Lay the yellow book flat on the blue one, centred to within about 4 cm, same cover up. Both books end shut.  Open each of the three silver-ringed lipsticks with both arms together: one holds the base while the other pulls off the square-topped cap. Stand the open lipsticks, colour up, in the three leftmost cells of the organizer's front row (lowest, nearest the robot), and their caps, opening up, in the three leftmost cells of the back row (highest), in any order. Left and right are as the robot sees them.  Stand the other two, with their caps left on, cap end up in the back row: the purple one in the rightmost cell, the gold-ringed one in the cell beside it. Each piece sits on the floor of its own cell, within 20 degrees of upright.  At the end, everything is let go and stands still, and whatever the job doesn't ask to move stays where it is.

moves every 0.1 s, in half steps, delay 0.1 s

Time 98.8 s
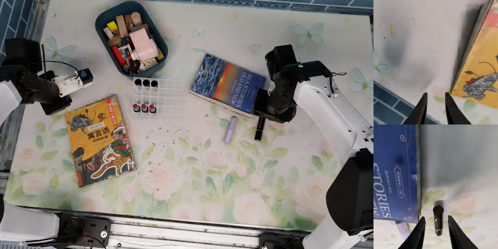C577 R561684300498600495595501468035 L416682314498598522544521413027

R501534470467498508500
R503534469467500508500
R504528471471500508500
R504520471476500507500
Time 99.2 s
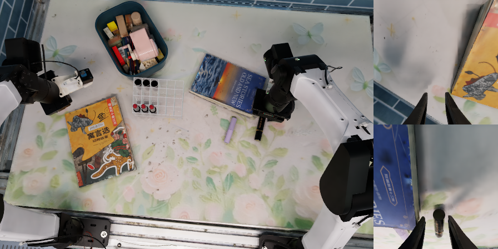C577 R561687299496599486595500469035 L416682314498598522544521413027

R502514472480498506500
R501512473482498505500
R502514474483500504500
R502516474483500504500
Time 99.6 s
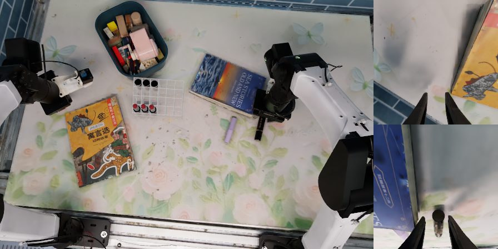C577 R561687299495598483595500469035 L416682314498598522544521413027

R502514479487500502500
R501508484491500501500
R500502493
hold
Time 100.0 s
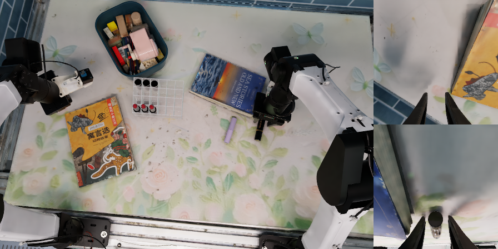C577 R561689296494597477595499469035 L416682314498598522544521413027

hold
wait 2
R501500502500500500494
R501500502500500500494
R501500502500500500488
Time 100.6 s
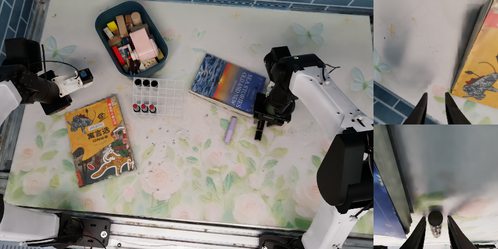C577 R561689296493597477595499469032 L416682314498598522544521413027

R500500500500500500488
R500500500500500500488
R500500500500500500489
R500500500500500500489
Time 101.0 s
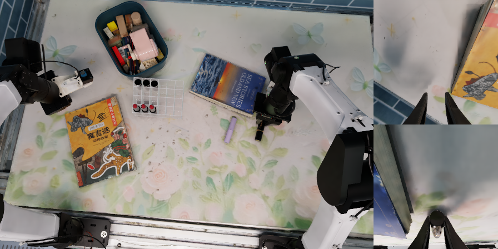C577 R561689296493597477595499469019 L416682314498598522544521413027

R500500500500500500494
R500500500500500500494
R498472501515492504494
R500444503527484508504
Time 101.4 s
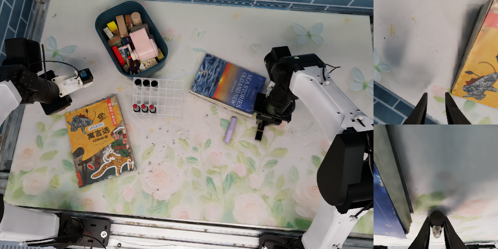C577 R561689296493597477595499470019 L416682314498598522544521413027

R498418504542476512500
R496394512552474515500
R492390520557472516500
R490398521557470516500
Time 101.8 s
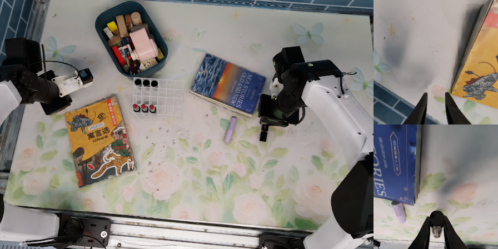C577 R561676295489599495598510482019 L416682314498598522544521413027

R480412521555468516500
R472420522553468517500
R456426528555468516500
R447428532557468516500
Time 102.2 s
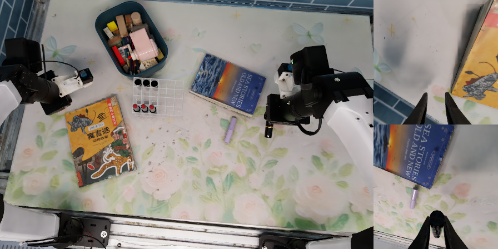C577 R560666295482598512598518496019 L416682314498598522544521413027

R434434538559468518500
R419436544560468519500
R405444549560468519500
R398448554561470521500
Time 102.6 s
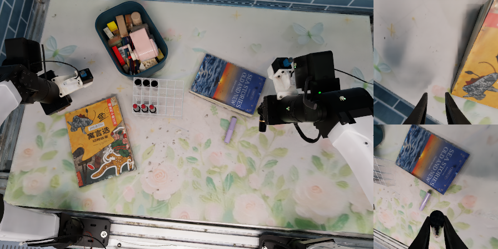C577 R552660298473592529596524514019 L416682314498598522544521413027

R418454547551476518500
R419450549553478517500
R413444551557478519500
R420446543551480518500
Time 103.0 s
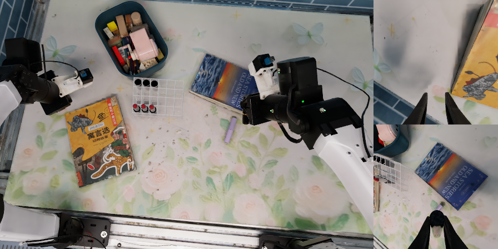C577 R541659302464584540592525530019 L416682314498598522544521413027

R413442546553478519500
R411436550556478522500
R419442544551480518500
R412448542553478519500
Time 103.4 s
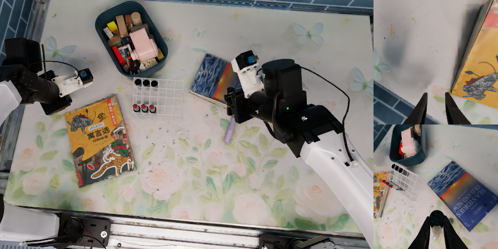C577 R531657307455574550587524543019 L416682314498598522544521413027

R407450545553478519500
R418458540547480518500
R413456539549478517500
R408450540553478519500
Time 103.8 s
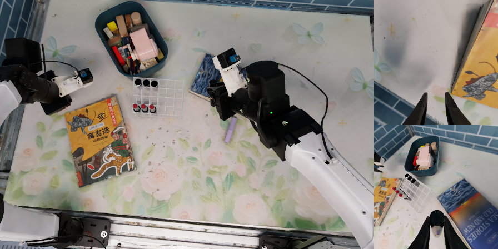C577 R520655311446563556581521555019 L416682314498598522544521413027

R418450533548480520500
R412448532551478521500
R409442534554478521500
R418442530548480520500
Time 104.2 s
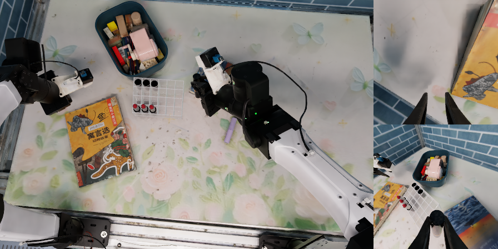C577 R509654315438551560575515565019 L416682314498598522544521413027

R416444527549478522500
R420436529550480523500
R421430530552480522500
R436430523545484520500
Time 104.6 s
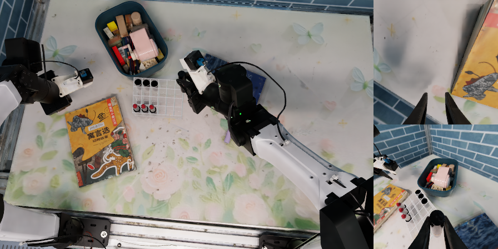C577 R500657319431541559568509573019 L416682314498598522544521413027

R453436513537488518500
R467446508531492517500
R473458507526494516500
R476468504522494514500
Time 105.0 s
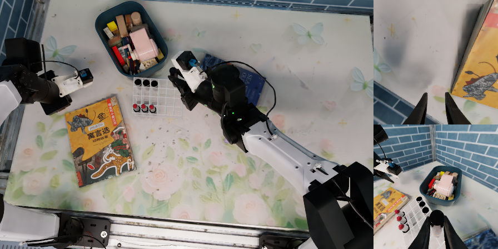C577 R495657321427533560565504576019 L416682314498598522544521413027

R478474500521494512500
R481474497520496511500
R482476495518496512500
R484482494517496510500
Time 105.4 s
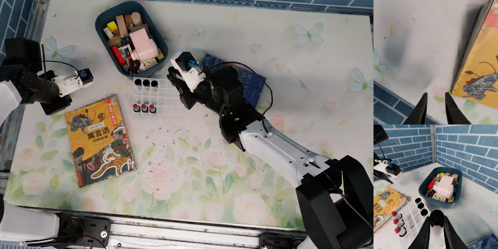C577 R494658322426531560564504577019 L416682314498598522544521413027

R483484493514496510500
R484480491514496510500
R486480490513496508500
R486480490512496506500
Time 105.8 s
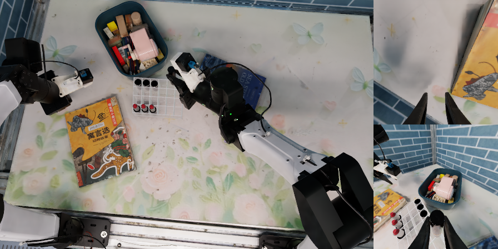C577 R494658323426529561564503577019 L416682314498598522544521413027

R486480490510496508500
R486480490510496508500
R487480492510496508500
R491478497510498508500
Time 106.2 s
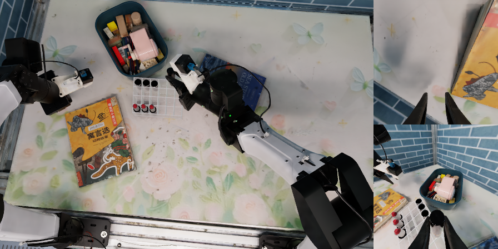C577 R493659322425528560563502577019 L416682314498598522544521413027

R494478502509500506500
R497484502505500504500
R498492501
hold
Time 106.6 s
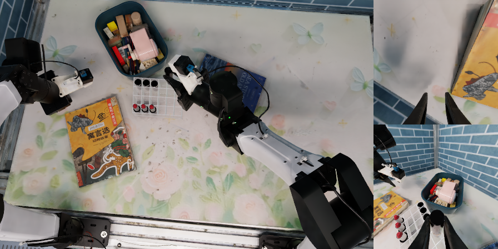C577 R492656321424524561562501578019 L416682314498598522544521413027

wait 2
R501502494
R501504492
R503508493
R503508498
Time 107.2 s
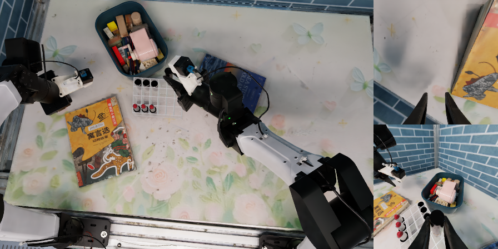C577 R492657321424524560562501578019 L416682314498598522544521413027

R505508504
R506512505
R506520508
R506522508
